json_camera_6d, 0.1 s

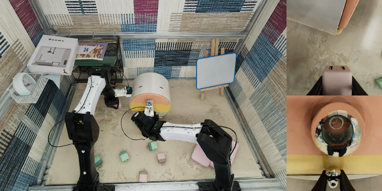R 36 87 904, 8 -47 88, 100 6 -6, 23. L -152 48 874, 20 58 79, 24 75 -61, 41. Camera 885, 0 -63 -77
{"right": {"position": [0.036, 0.087, 0.904], "rotation": [0.025, -0.883, -0.469, 0.996, 0.060, -0.061], "gripper": 0.023}, "left": {"position": [-0.152, 0.048, 0.874], "rotation": [0.950, -0.311, -0.017, 0.236, 0.753, -0.614], "gripper": 0.041}}

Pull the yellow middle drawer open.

{"right": {"position": [0.042, 0.102, 0.894], "rotation": [0.014, -0.880, -0.475, 0.994, 0.062, -0.086], "gripper": 0.016}, "left": {"position": [-0.152, 0.048, 0.874], "rotation": [0.950, -0.311, -0.017, 0.236, 0.753, -0.614], "gripper": 0.030}}
